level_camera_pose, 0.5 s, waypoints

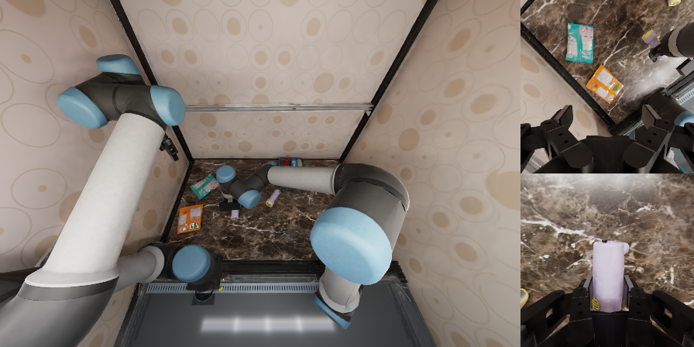R -130 762 397, 1 100 0, -100 1 -7, 34. L -343 416 444, 0 100 0, 77 0 -64, 85. Camera 884, 0 77 64, 100 0 0
R467691349501600500400501493034 L414604361500600500577500436085

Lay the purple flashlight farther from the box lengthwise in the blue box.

R494690387500600500400500499000
